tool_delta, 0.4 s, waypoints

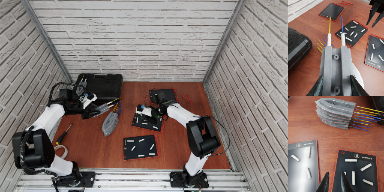R -2 785 447, -72 69 4, 6 0 100, 17. L -278 726 477, 73 59 35, 49 -10 -86, 42. Camera 910, 1 78 63, 100 -1 0

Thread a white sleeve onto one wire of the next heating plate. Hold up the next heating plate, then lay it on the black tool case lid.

R480504509503502499504 L511420497531498485458
